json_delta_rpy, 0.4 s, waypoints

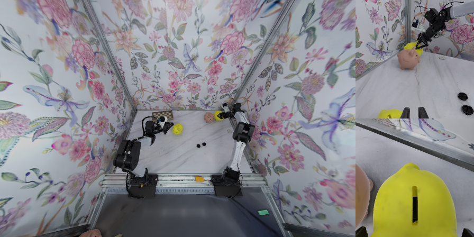R 599 -421 92, 62 29 -73, 40 -92 -2, 93. L 362 102 233, 45 -89 -2, -89 -45 2, 10. Camera -133 55 885, 65 0 -76, 0 -100 0

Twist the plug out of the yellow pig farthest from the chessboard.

{"right": {"position": {"x": 4.1, "y": 1.8, "z": -2.6}, "rotation": {"roll": -0.6, "pitch": -0.4, "yaw": 0.4}, "grip": 1.00}, "left": {"position": {"x": 0.0, "y": 0.0, "z": -0.1}, "rotation": {"roll": 0.0, "pitch": 0.1, "yaw": 0.0}, "grip": 0.09}}
